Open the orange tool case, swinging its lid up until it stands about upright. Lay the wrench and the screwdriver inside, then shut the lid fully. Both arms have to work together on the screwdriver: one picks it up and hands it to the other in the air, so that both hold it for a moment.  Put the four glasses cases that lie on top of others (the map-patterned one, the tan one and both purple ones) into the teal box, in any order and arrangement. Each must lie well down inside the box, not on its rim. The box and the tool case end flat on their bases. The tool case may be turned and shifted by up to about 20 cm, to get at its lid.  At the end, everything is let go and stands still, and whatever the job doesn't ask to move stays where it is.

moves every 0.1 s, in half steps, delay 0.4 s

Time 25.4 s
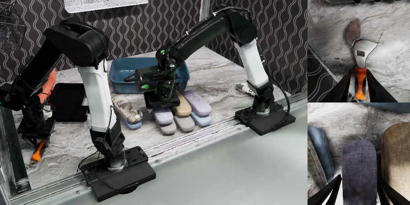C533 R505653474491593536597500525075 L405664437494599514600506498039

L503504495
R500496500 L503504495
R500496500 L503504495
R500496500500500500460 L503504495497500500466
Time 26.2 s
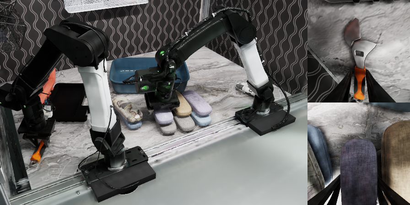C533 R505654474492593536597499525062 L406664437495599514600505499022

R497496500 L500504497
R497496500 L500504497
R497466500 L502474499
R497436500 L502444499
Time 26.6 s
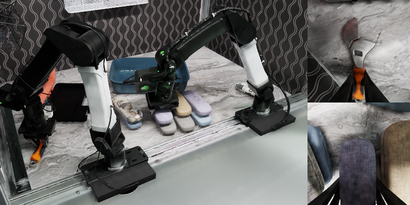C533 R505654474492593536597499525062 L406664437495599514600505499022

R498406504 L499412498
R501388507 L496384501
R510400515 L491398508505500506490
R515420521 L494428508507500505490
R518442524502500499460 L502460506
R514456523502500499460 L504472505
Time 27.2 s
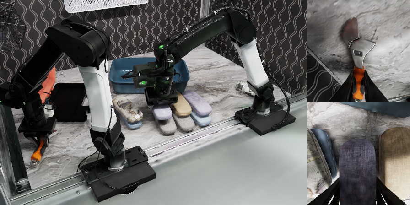C533 R503646474491593536597499525062 L407658435498600510600502499022

R506460523501500502460 L495470507505500503490
R504458523500500503460 L489470509507500505490
R501456523499500506460 L488470510506502508490
R501454520498500507490 L491476511506502508490
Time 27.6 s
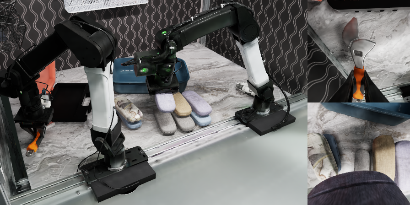C533 R505639474492593536597498526057 L407653435497599510600503499022

R501458517499500508490 L495484509507502505490
R500464513499500508490 L499494506
R499468511499502508490
R498472510498502507490
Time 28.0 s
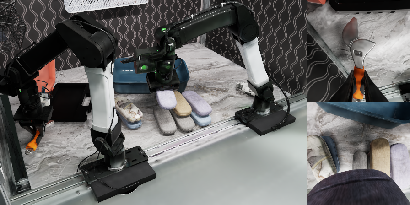C533 R506637476494593536596496526057 L406651436496599510600504499022

R498472510498502507490
R498472510498502507490
R498474510499502506490
R498482504
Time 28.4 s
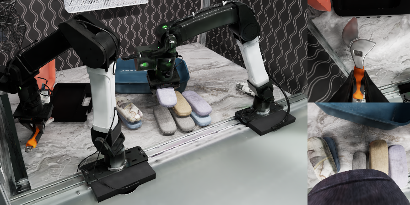C533 R506635477494593536596496526057 L406649436495599513600505498022

R498492501
hold
hold
hold
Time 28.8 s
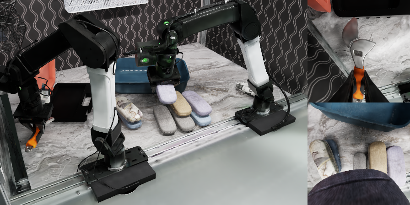C533 R505632478491593536597499525057 L406649436496599513600505498022

hold
hold
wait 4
R504504530501502502490 L513498525498498501490
R510504559503504500490 L526492553499498506490
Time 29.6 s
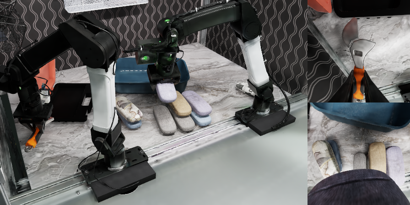C533 R506632478491593536597499525057 L406649437495599513600505498022

R516504585503508500490 L537488573499496508490
R512498571503506503490 L532488554499494508490
R510494568502504506490 L527490542499488508490
R508496569502502506490 L526494541496484508490
R512500576501502504490 L529492551496484511490
R508500563 L525492542498488510490
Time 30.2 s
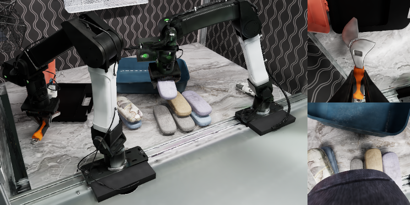C533 R507633487495593537598497521057 L410648446494599514599507493022

R508500563503502503490 L520488543499486511490
R507500562503502503490 L517486548499484514490
R510500568503502503490 L521482563498484517490
R508500553 L513482557500486516490
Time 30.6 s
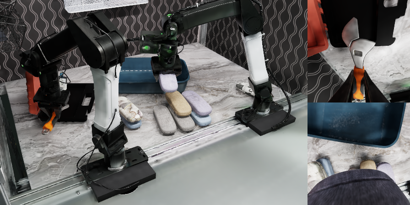C533 R510633501496592538599498517057 L417647457491599514599510492022

R510498562502504506490 L506480557501484517490
R510498568502502506490 L506484560500482516490
R510498578502504506490 L512484571498484517490
R507498562502502506490 L509486558499486514490
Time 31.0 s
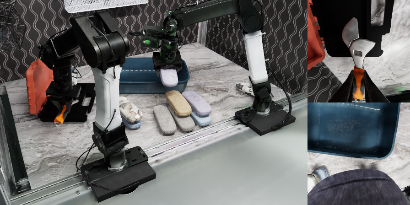C533 R511633510497592539599497515057 L422646464488598513599513493022

R507502565502502506490 L500488552500486516490
R507504567504500505490 L491494549499484514490
R507506577504502505490 L486496558497486515490
R505506559 L489496546499488514490
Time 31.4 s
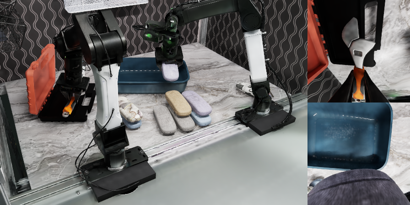C533 R515633524499592540600497509057 L428644477483598514598518494022

R504516561 L477502550499488514490
R503528563500498503490 L464508556500488516490
R501534564 L455512568500490516490
R503556566 L453524565500490516490
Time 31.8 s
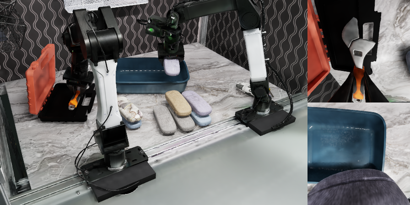C533 R517633535500591541600497506057 L429644486480597513598521496022

R504578561496498501490 L452530558502492514490
R497582547496496501490 L453528547502492514490
R491590533495494504490 L457536533502494514490
R485594526497494505490 L461542525503494513490
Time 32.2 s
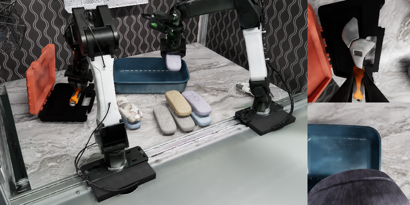C533 R519633544499590543600498505057 L426646494478597512597523498022

R482594515496494508490 L464544519503494513490
R480592507496496508490 L466546513503494513490
R478578502496496508490 L470540504500494513490
R478566502498498510490 L474540493496494511490
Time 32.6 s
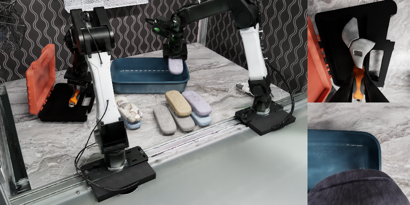C533 R523644553502590543600496504057 L423653501476597511597524498022

R480558504499498508490 L477538485494494508514
R483556501498498507490 L482538479490494506512
R487552500497498505490 L485530473488494507511
R490550498495498504490 L489520475490496506500
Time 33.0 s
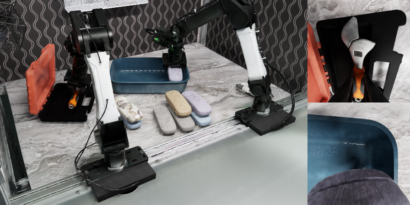C533 R522655553501591542600496506057 L420656505474595516596526500022

R492542496495498504490 L498500473490496506500
R492536496495500504490 L505480472490496503500
R493532495495500504509 L521456475493492504500
R496530495495500504500 L529428481497488503500
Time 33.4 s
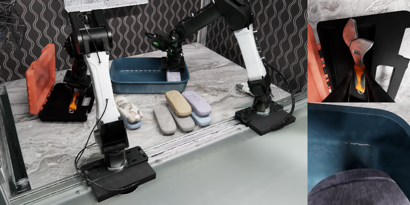C533 R521659554500590543600497506057 L419658505473595516596527501033

R496528495495500504500 L528426490500488503500
R498528494494500502514 L540430501506482498500
R498524494 L548442501508474494500
R498516494496500501495 L544460497505474493500
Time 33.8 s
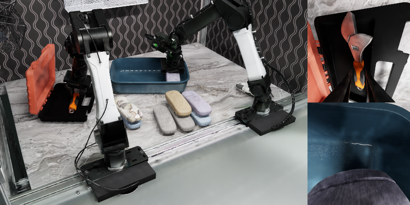C533 R520660554499590543600498506057 L421656503474596513596527501033

R499510496498500501490 L557466487509468492540
R500506497 L565468475512464490540
R500504497 L552476472509468492536
R502504496 L554486455509470492516
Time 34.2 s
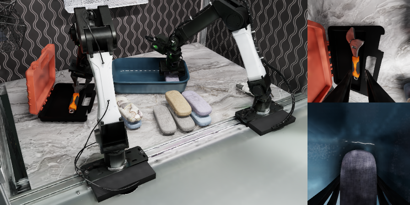C533 R520663554498591542600499507065 L428645507475595517597524508033

R502504496 L553498442508468491509
R502504496 L563504429508466491500
R503504495 L544498453509474495500
R503504495497500500508 L545494457512474495500
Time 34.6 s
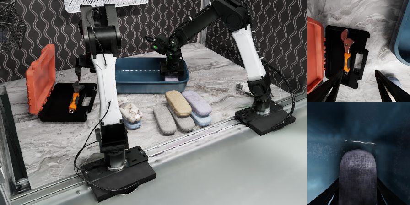C533 R519663554498591542600499507062 L438639506478595522596518521087

R503502495497500500508 L546498452512472495500
R502500496497500500505 L557502437510468494500
R502500496 L543500451509474495500
R502490493 L540500454510472497500
